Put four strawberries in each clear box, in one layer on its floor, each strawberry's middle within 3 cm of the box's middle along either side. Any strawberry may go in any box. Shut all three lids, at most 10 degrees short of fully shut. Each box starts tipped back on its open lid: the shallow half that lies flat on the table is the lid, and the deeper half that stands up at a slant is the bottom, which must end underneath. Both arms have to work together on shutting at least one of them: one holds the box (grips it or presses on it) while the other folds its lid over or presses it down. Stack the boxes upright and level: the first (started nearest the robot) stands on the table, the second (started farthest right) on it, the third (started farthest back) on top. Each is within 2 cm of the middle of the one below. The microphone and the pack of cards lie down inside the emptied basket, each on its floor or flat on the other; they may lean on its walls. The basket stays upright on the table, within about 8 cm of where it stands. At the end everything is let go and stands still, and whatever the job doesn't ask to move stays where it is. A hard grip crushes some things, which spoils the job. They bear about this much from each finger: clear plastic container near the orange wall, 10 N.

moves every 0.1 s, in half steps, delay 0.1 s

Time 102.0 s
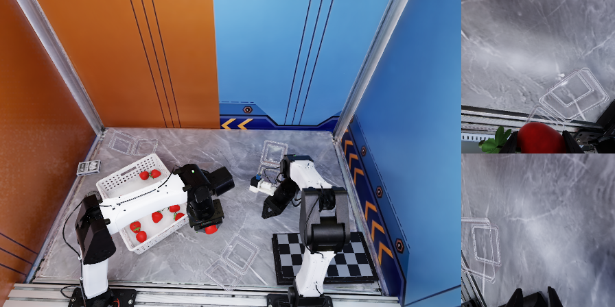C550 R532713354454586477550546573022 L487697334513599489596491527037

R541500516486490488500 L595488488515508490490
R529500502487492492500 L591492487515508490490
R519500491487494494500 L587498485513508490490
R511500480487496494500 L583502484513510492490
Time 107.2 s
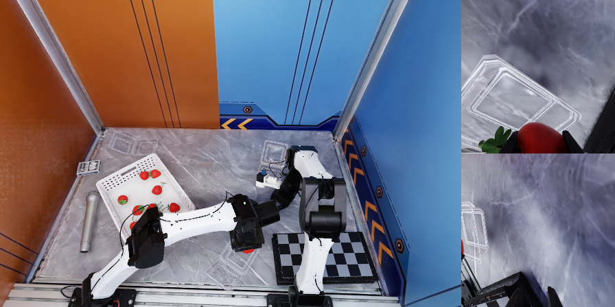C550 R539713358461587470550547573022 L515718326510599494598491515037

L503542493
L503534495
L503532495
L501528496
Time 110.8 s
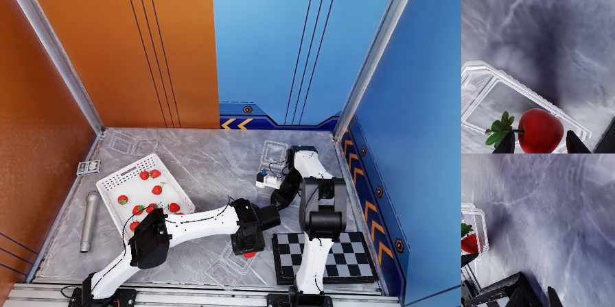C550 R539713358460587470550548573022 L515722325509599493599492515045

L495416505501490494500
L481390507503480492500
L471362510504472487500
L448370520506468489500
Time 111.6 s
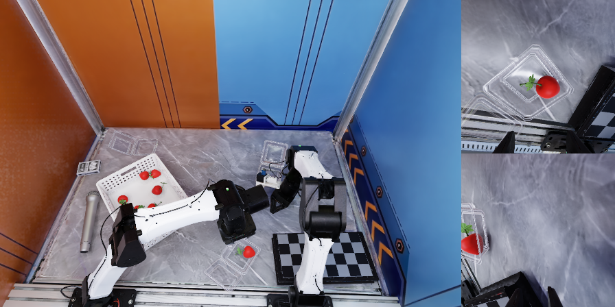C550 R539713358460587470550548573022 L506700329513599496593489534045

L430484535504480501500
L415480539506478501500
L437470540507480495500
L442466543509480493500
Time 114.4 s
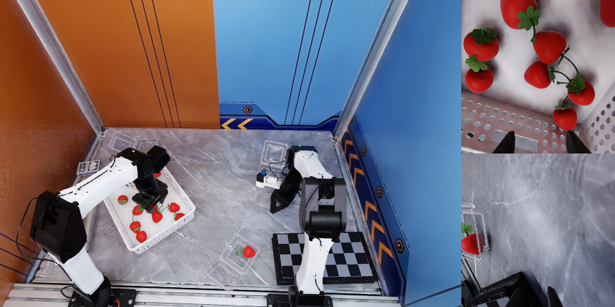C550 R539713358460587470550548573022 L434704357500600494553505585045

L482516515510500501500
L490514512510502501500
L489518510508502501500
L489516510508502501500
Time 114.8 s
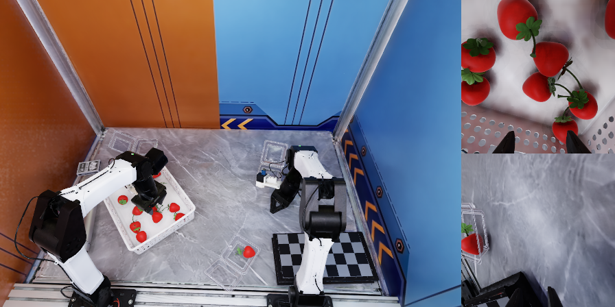C550 R539713358460587470550548573022 L433708358500600495552504585045

L489514510508502503500
L489516508508500503500
L489516508507500503500
L489514506507500503500
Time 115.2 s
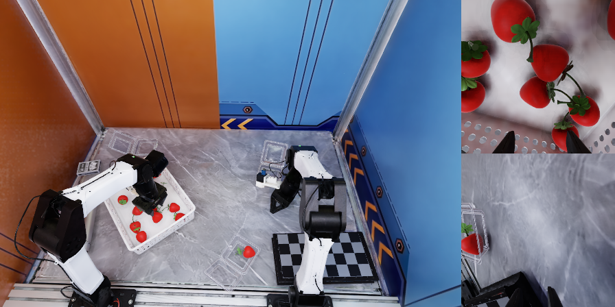C550 R539713358460587470550548573022 L432711358501600496552503585045

L489508508506500501500
L489506506
L488502504
L488502504
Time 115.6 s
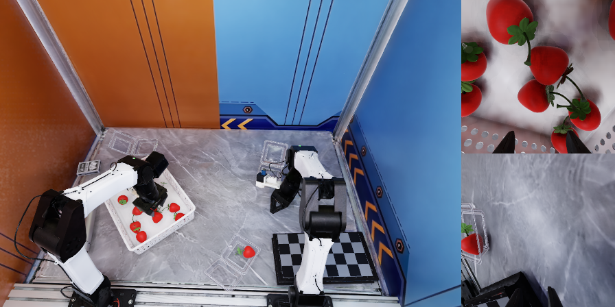C550 R539713358460587470550548573022 L433712358501600497552502585045

L488502502
L488500504
L492496503
L497494505
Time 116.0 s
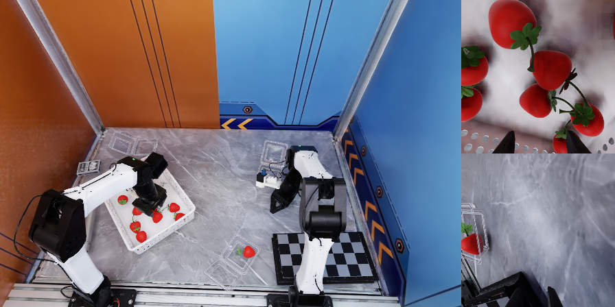C550 R539713358460587470550548573022 L431713358500600497552502586045

L498492502
L500494500
L500494500
hold
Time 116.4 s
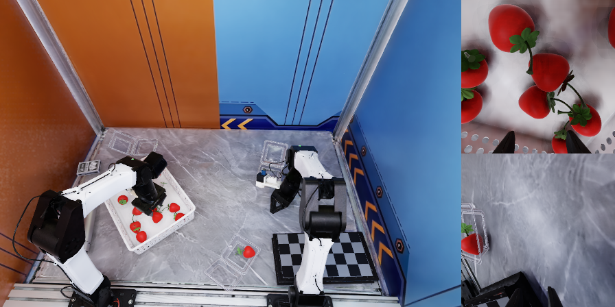C550 R539713358460587470550548573022 L431713359500600499552501585045

hold
hold
hold
L499522496498500500510
L499538494498500500510
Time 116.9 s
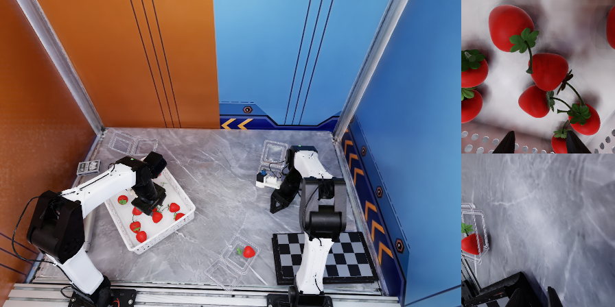C550 R539713358460587470550548573022 L431712359500600499552501585047

L499550492498500502505
L502538498
L503532506
L505532507
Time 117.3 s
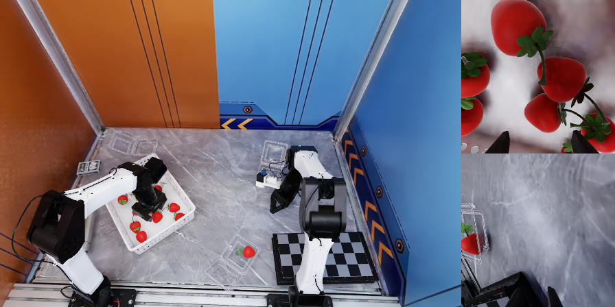C550 R539713358460587470550548573022 L430717357499600498552502585054

L505536503
L504536501
L504536501
L504536501
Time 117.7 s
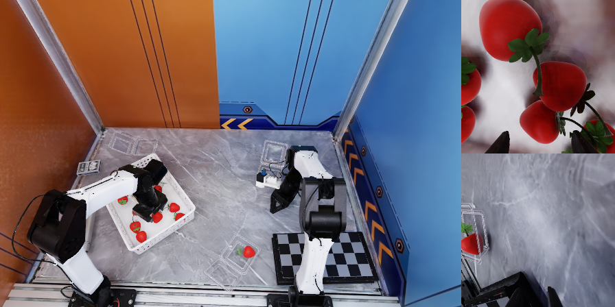C550 R539713358460587470550548573022 L430720357500600500552500585054

L502536500
L502534500
L502526500
L502522500
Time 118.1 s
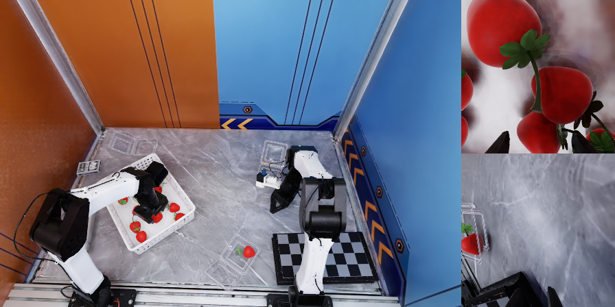C550 R539713358460587470550548573022 L430723358500600500552500585054

L502518498
L501518496
L501518496
L501518496
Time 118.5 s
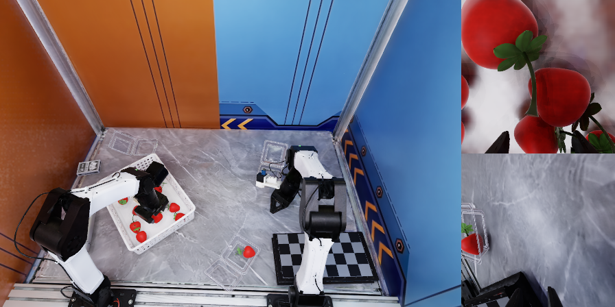C550 R539713358460587470550548573022 L431724358500600501552499585054

L501514496
L501508496
hold
hold
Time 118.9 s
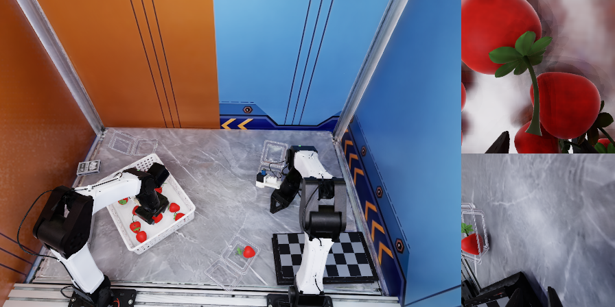C550 R539713358460587470550548573022 L430725358499600499552501585054

hold
L500500500500500500474
L500500500500500500474
L500500500500500500487
L500500500500500500493
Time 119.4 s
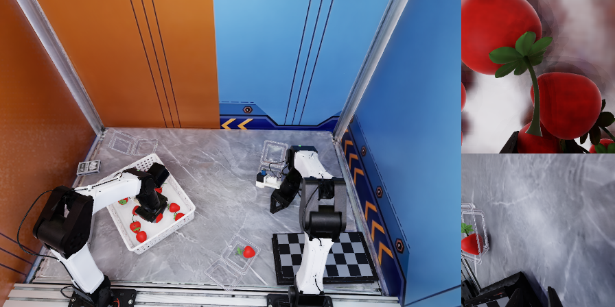C550 R539713358460587470550548573022 L430725358499600499552501585036

L500500500500500500493
L500500500500500500493
L500482500
L500462500
L500436500500504500490
L503410504502508500490
L502376502504516499490
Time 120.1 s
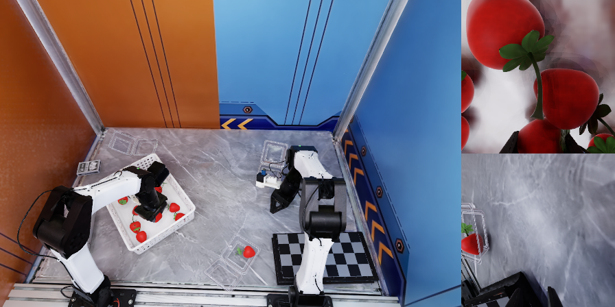C550 R539713358460587470550548573022 L430722358498600497552503585036

L499352496502522502490
L523356474502530502490
L546370453501538504490
L561418434499538504490
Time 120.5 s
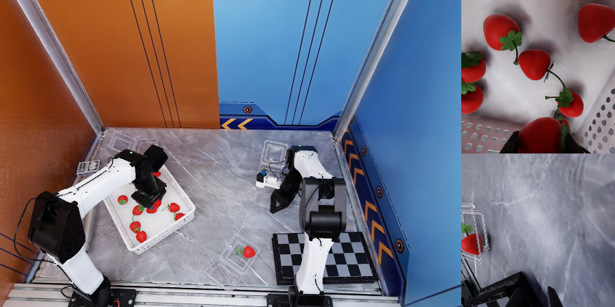C550 R539713358460587470550548573022 L434703360499600502560499580036

L565450434498532502490
L562472440500526502490
L541476464502516500490
L548476471506514497490
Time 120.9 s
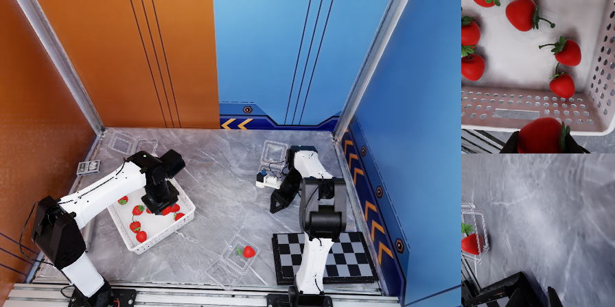C550 R539713358460587470550548573022 L446698350497600501575502566036

L556476471507514495490
L572476465507518495490
L557480473505514495490
L557484477506512497490
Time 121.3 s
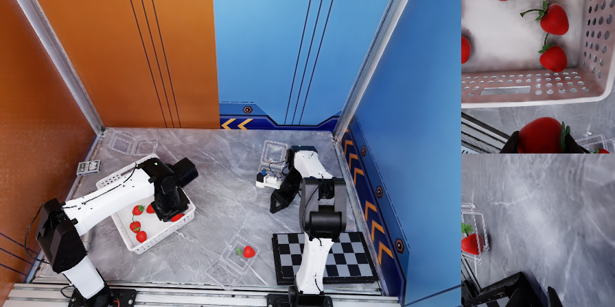C550 R539713358460587470550548573022 L456697344498600503582500557036

L559488477506512497490
L574488469506518497490
L559488475506514497490
L558488479506512497490
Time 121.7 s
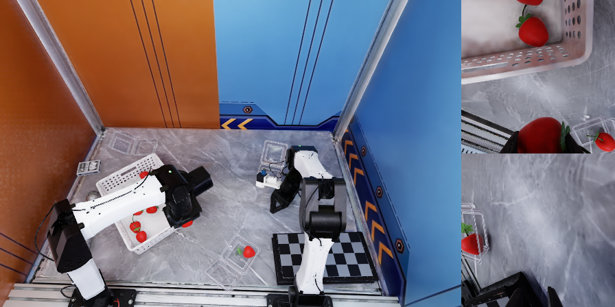C550 R539713358460587470550548573022 L466696339499600505587499548036

L561488477506514497490
L577486471505518495490
L559488475503514495490
L557488475504514497490
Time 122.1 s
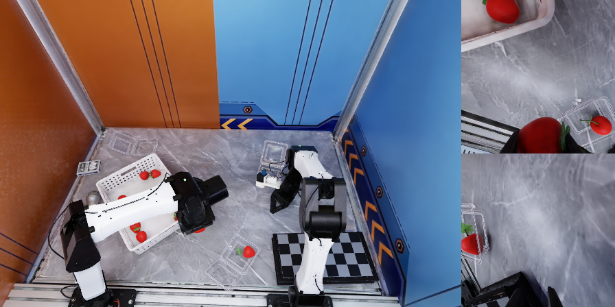C550 R539713358460587470550548573022 L476696334500600507592497539036

L559488473506514497490
L574486469506518497490
L556488471504514497490
L555492474504514499490
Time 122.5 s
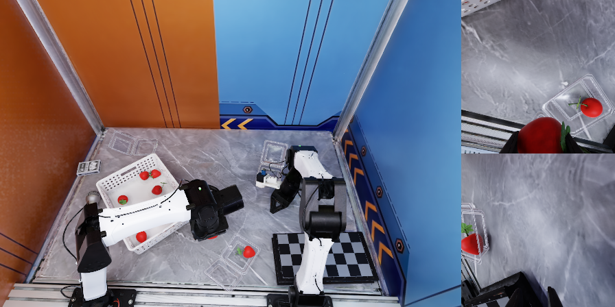C550 R539713358460587470550548573022 L487696329503600509595495530036

L554494472504516499490
L572494467506522499490
L552496472504518499490
L534522481501512506490
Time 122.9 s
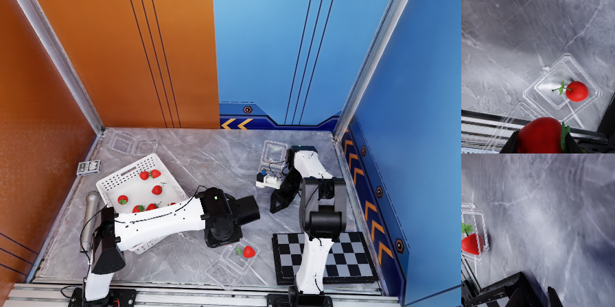C550 R539713358460587470550548573022 L497697324504599510598494521036

L519546489498508514490
L519562495496508517490
L516572496494506517490
L505566495496506515490
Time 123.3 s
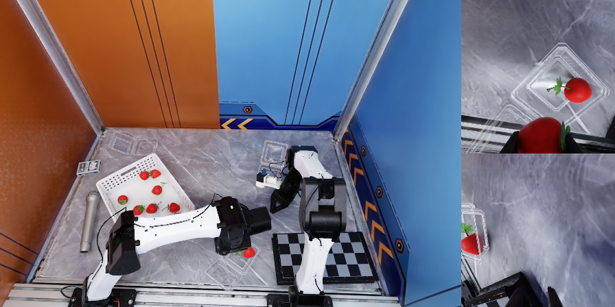C550 R539713358460587470550548573022 L501706322497600509598501518036

L504552499498504510490
L502544500497504508490
L502536500497504507490
L500534500499504506490
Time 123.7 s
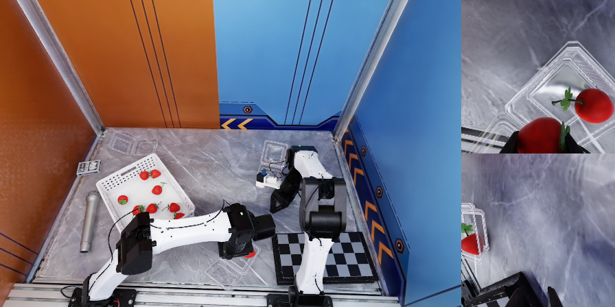C550 R539713358460587470550548573022 L501715322491599507598508517036

L498528500
L498526502
L498524502
L500522502
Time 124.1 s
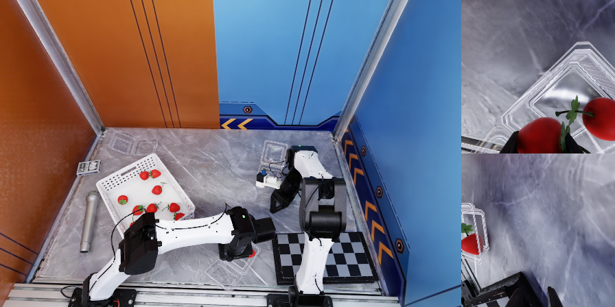C550 R539713358460587470550548573022 L501719322488599506598510516036

L500522502
L501520504
L503516504
L503510504
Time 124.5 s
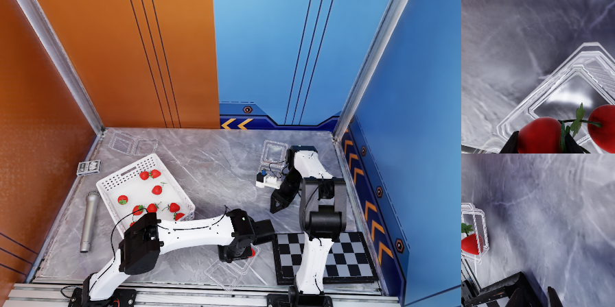C550 R539713358460587470550548573022 L500722322489599506598510516036

L502508502
L498506502
L498506502
L496506503
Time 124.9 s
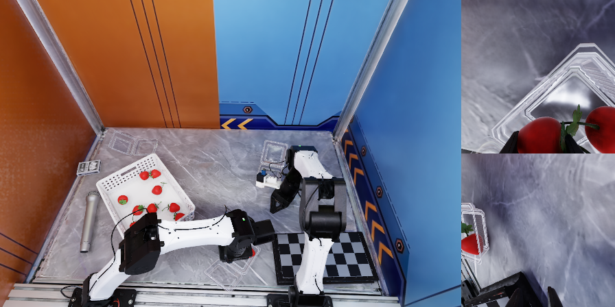C550 R539713358460587470550548573022 L501722322489599506598509516036

L498504502
L498504500
hold
hold
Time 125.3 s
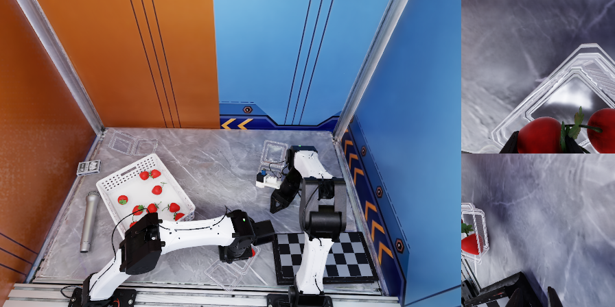C550 R539713358460587470550548573022 L501723322489599506598510515036

hold
hold
L500500500498498500514
L500500500498498500508
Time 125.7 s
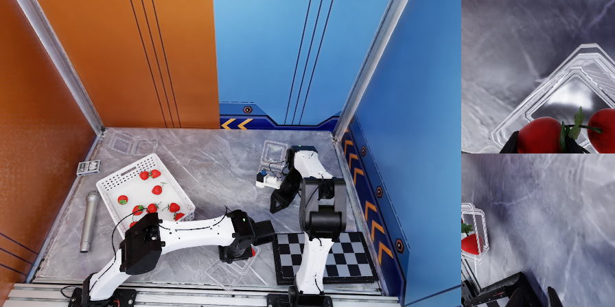C550 R539713358460587470550548573022 L501723322489599507598510515037

hold
hold
hold
L500496498
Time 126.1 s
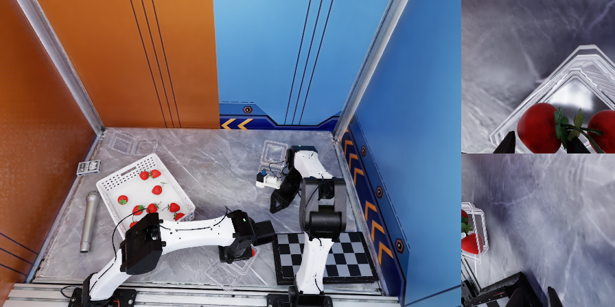C550 R539713358460587470550548573022 L501724322488599506598511515044

L500496498
L502496500
L502496500
L504478497
L504462497
L504436497501506496500
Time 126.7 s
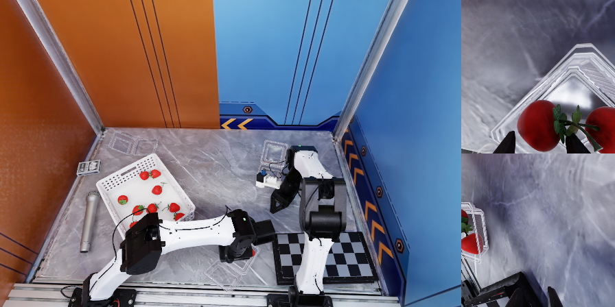C550 R539713358460587470550548573022 L501722322489599506598510515044

L501422496503512492500
L488398498504520485500
L482364503504528475500
L462370516504528475500
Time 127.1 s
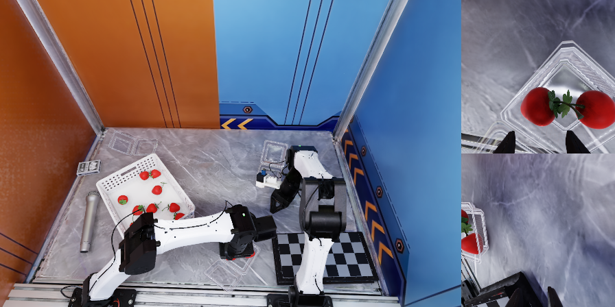C550 R539713358460587470550548573022 L502714322491599507599508510044

L437400527501528482500
L417444539499524494500
L413478543498524500500
L419488540498524498500
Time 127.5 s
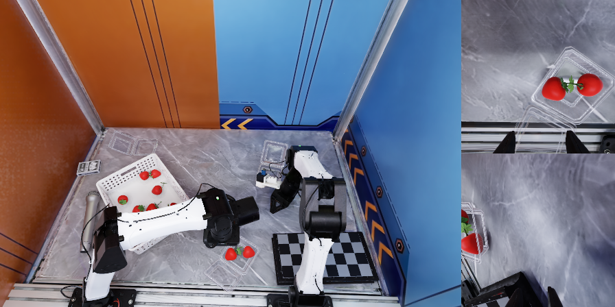C550 R539713358460587470550548573022 L492699326499600507600501499044

L423486538499524494500
L452478529502520490500
L454476531504520487500
L450480534504520487500
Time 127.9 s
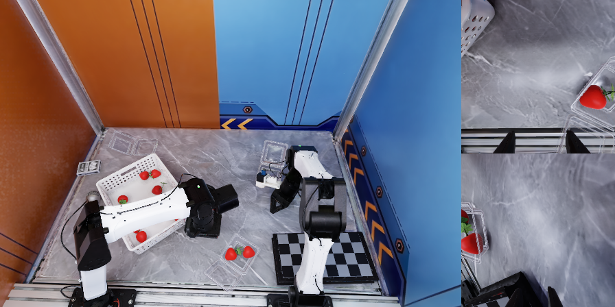C550 R539713358460587470550548573022 L479700332496600504600504491044

L431486538502520490500
L450484534504516489500
L452482531504520489500
L450484534504522489500
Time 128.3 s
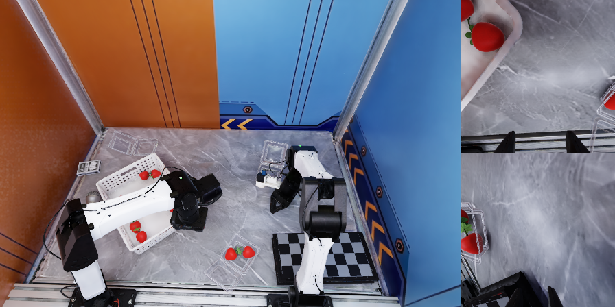C550 R539713358460587470550548573022 L468699337497600502599503486044

L433488538503522492500
L448486532505518491500
L450486532505520491500
L446488532505522491500
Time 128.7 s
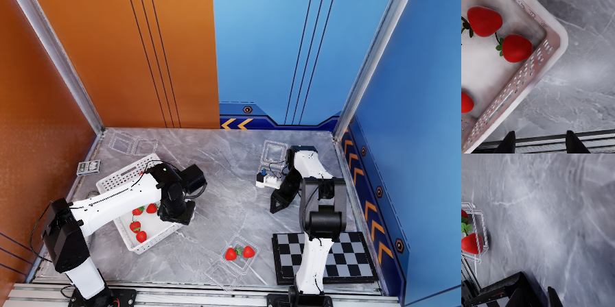C550 R539713358460587470550548573022 L458699342497600501598503479044

L431490538505522493500
L446488530505518493500
L448486530507520493500
L444488531505522493500
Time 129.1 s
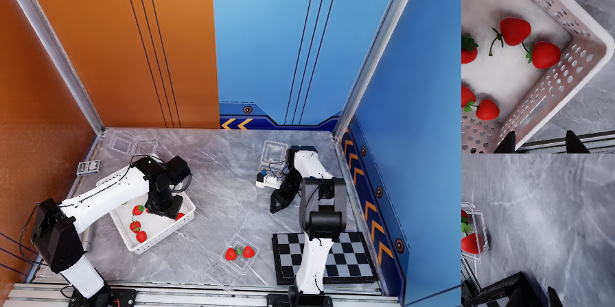C550 R539713358460587470550548573022 L448699347498600499596502473044

L426490535505522493500
L444488529505520495500
L445488526505522495500
L442488529505524495500
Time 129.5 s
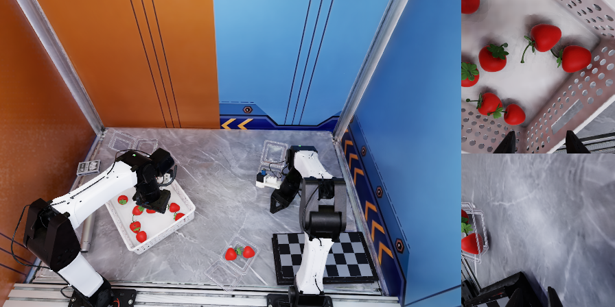C550 R539713358460587470550548573022 L438699352498600498595501467044

L426488535503524495500
L441488527505518495500
L445490526506522497500
L442490531506524497500
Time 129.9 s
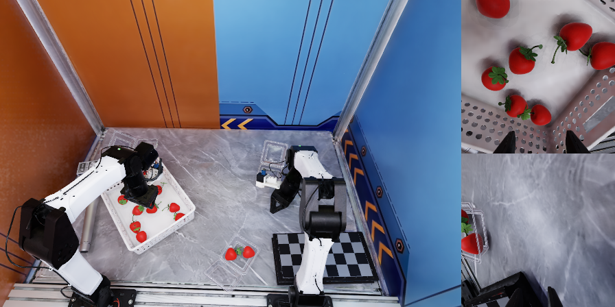C550 R539713358460587470550548573022 L427699357499600497592500461044

L429490539506524497500
L444492534506518497500
L458514530504518499500
L469532525504518499500
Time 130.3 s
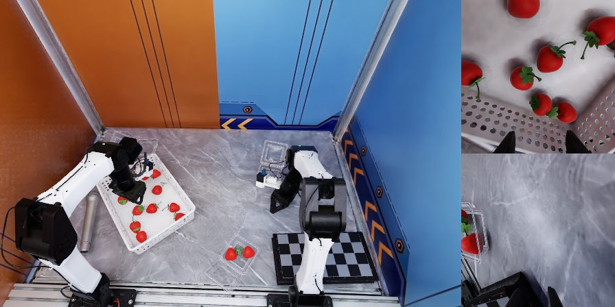C550 R539713358460587470550548573022 L416698361499600497589499455044

L471542524504516499500
L469544525506512499500
L481532523508510499500
L491528520510508499500
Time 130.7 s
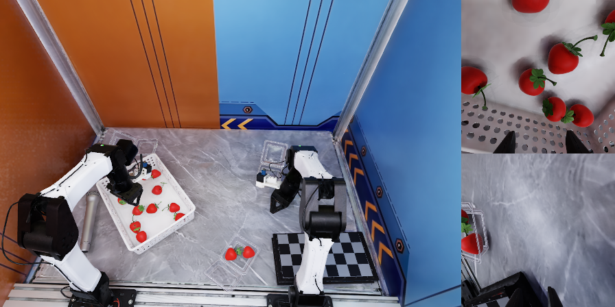C550 R539713358460587470550548573022 L412704363499600494587498450044

L496526517510506499500
L498528512508502499500
L498524514508502499500
L496524515508500499500
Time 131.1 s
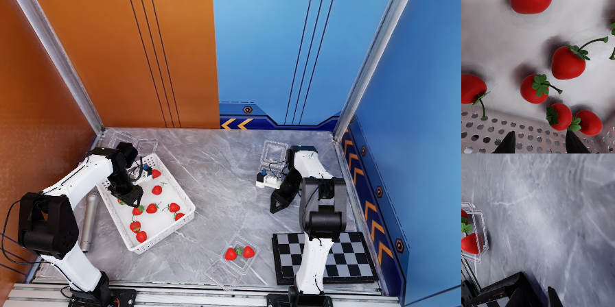C550 R539713358460587470550548573022 L412708363499600495585498448044

L496524513508500499500
L496524511506500499500
L498520512506500499500
L498514512506500499500
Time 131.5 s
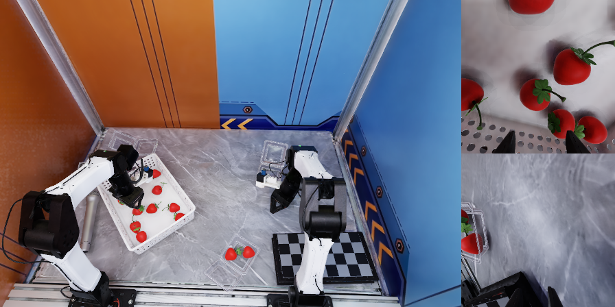C550 R539713358460587470550548573022 L412710363499600495585498448044

L498508510506500499500
L497506508506500499500
L497506508506500499500
L497504507
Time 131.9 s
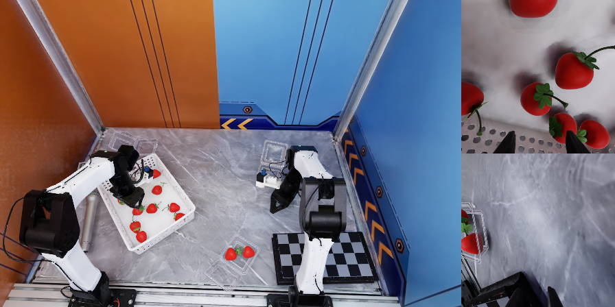C550 R539713358460587470550548573022 L412712364499600496585498448044

L499500506
L499498504
L500496502
hold
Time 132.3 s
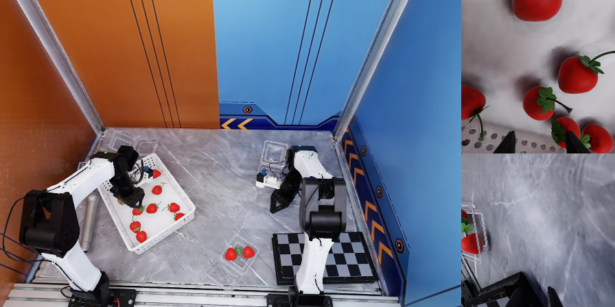C550 R539713358460587470550548573022 L411712365500600498585499448044

L500496498
L500496498
L500496500
L500494500
L500494500
L500494500
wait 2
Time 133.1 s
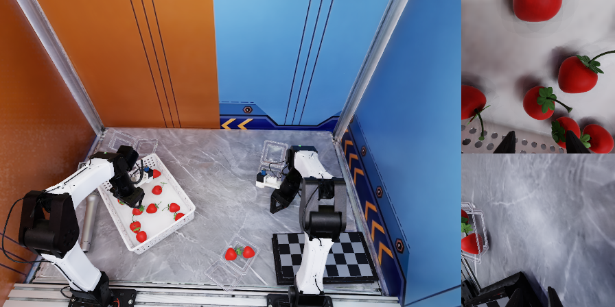C550 R539713358460587470550548573022 L411712365500600498585499448044

hold
hold
L500522498500500500510
L500538498500500500510
L499550496500502500506
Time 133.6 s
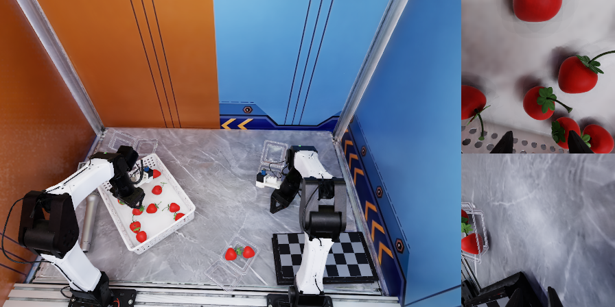C550 R539713358460587470550548573022 L411713364500600498585499448050

L498538502
L499534510
L500534512
L501538506
